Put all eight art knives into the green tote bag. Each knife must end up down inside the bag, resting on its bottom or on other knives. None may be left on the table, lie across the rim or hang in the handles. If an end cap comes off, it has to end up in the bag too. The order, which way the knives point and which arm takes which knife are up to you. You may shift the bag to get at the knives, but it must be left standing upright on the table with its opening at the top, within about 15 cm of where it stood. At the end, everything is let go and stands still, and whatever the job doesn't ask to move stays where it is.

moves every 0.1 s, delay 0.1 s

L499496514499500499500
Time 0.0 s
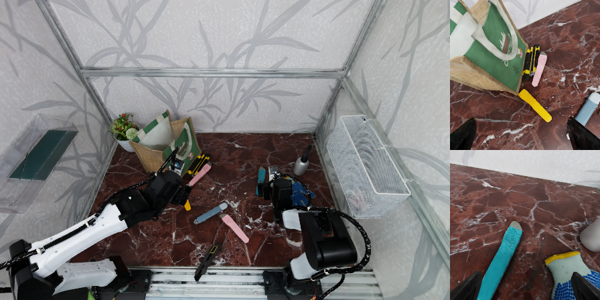C551 R553714378500547588599490505096 L455675356508562578593524472096

L499491528497500498500
L499485541496500497492
L502478545497502495492
L503478543497504495500
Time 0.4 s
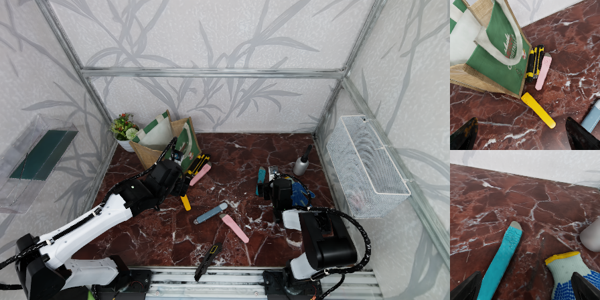C551 R553714378500547588599490505096 L454674365506565576594522473090

L504485527498504496500
L504488527496504497483
L503489530495504497483
L500485541495503497491
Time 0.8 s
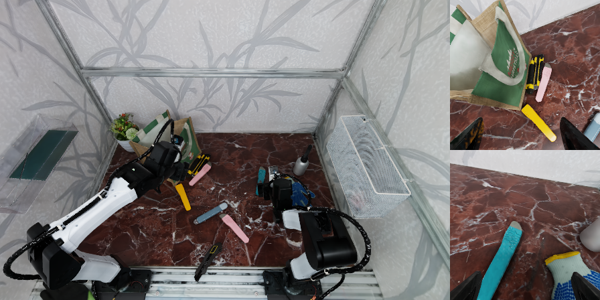C551 R553714378500547588599490505096 L454670375510567573594517472076

L499489530497503497500
L500492527496503497484
L501493529495504497484
L500489540494503496491
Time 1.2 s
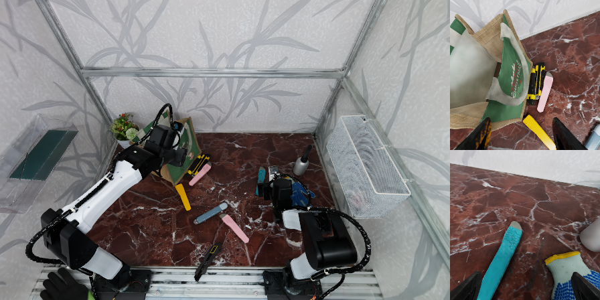C551 R553714378500547588599490505096 L454667387513570571595512470060

L498493530496503497500
L498498527495503497486
L499501527493504497487
L500498535494503496493
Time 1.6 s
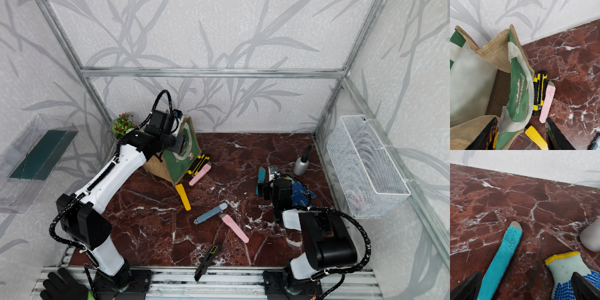C551 R553714378500547588599490505096 L453665398516572568595508470046

L498501528495502497500
L497506519494503498500
L499505514495503498500
L499502516496503498500
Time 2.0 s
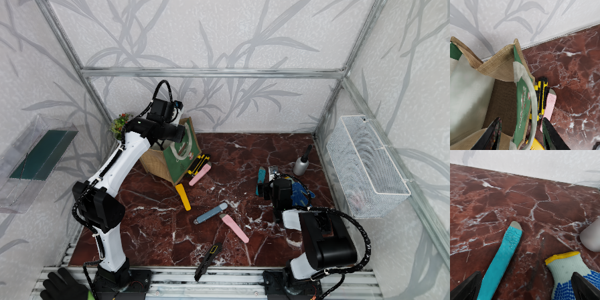C551 R553714378500547588599490505096 L453666408519574565595503469043

L498503514496502498500
L498504512496502498500
L498504509496502499500
L497504508497502499500
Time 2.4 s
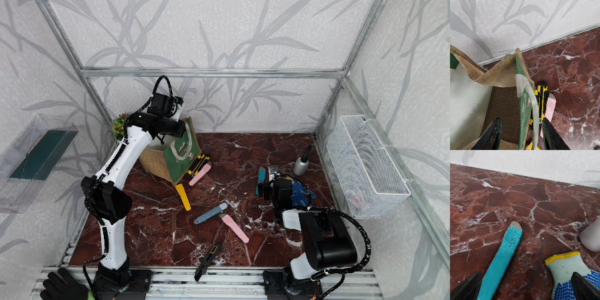C551 R553714378500547588599490505096 L453666414521575563595501468043

L497504508497501499500
L497504508497501499500
L498503508
L498504504
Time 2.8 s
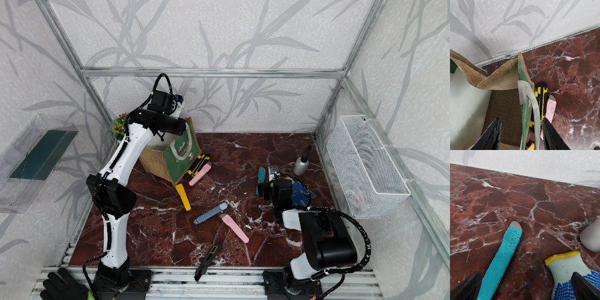C551 R553714378500547588599490505096 L453666416522576561595499467043

L497504501
L497503500
L497502501
L498502501
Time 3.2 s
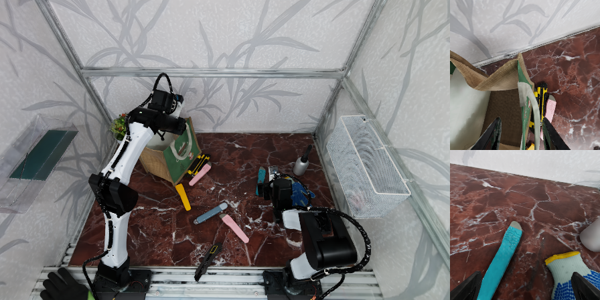C551 R553714378500547588599490505096 L453667417522576560594499467043

L498501501
L498501502
L499501502
hold
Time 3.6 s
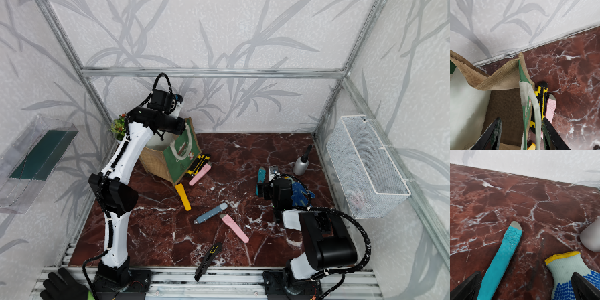C551 R553714378500547588599490505096 L453667417522577560594498467043

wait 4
L501507499498500500500
L502516499496501501500
L502524499494501502500
L502532499493501503500
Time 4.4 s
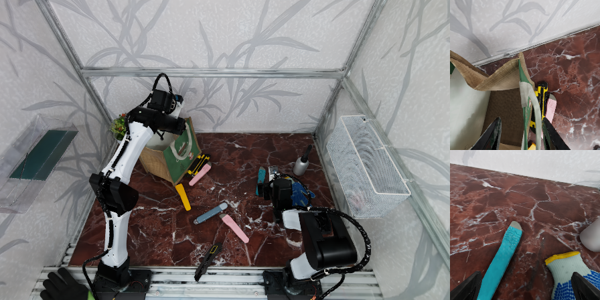C551 R553714378500547588599490505096 L453668417523577559594498466043

L501536498491500503500
L501537498491500503500
L501526499494500502472
L501517498496500502472
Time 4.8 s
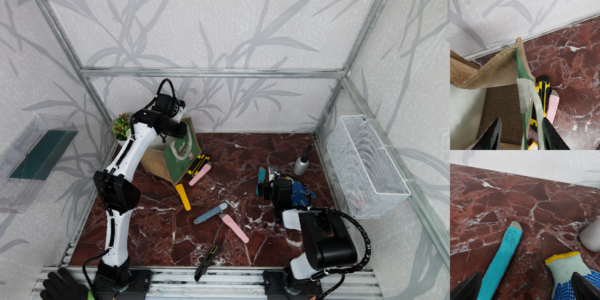C551 R553714378500547588599490505096 L453676417521582554594498466036

L501510497498500501485
L501507498
L501507498
L501503499
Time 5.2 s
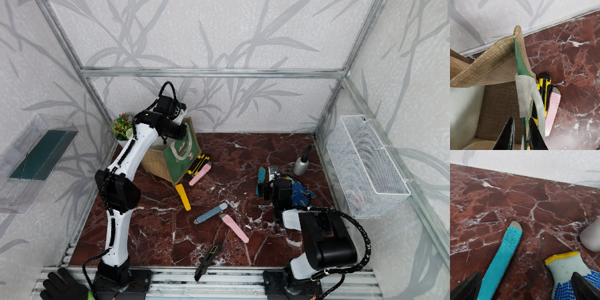C551 R553714378500547588599490505096 L453679417520583552594498466015

L501501499500500500485
L501499499500500500485
L501497500
L500497500
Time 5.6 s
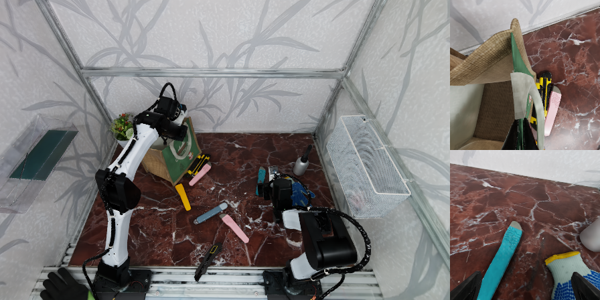C551 R553714378500547588599490505096 L453681417520584551594498466003

L500497500
L500497500
L492495496501497500498
L484492491501494500498
L474489485501491500498
L465487481500488500498
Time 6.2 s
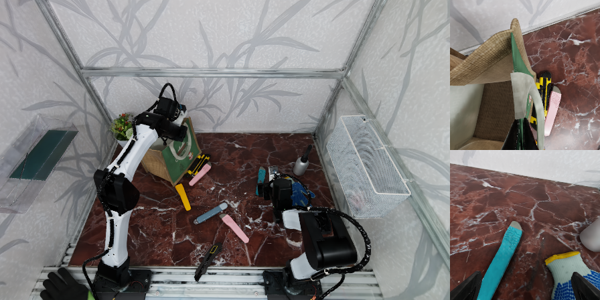C551 R553714378500547588599490505096 L452681416520583551594498467003

L457487479500485500498
L454486481501484500498
L466486487503487501498
L472486491504489500498
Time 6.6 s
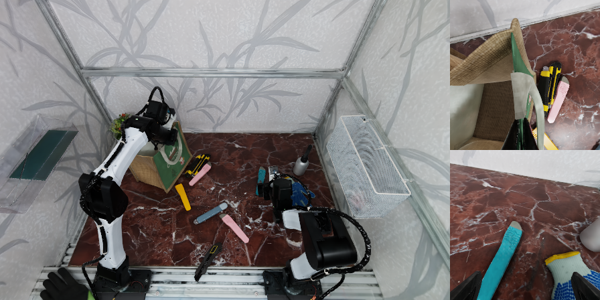C551 R553714378500547588599490505096 L441680409514585550597497478003

L476487493505490500498
L476488492504491500498
L478486495505492500498
L480488496505493500498
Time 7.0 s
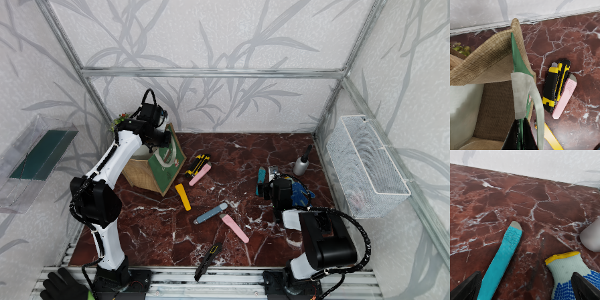C551 R553714378500547588599490505096 L436680406510585551599497485003

L483490496504493500498
L485491496504494500498
L485491497504494501498
L485492496504494501498
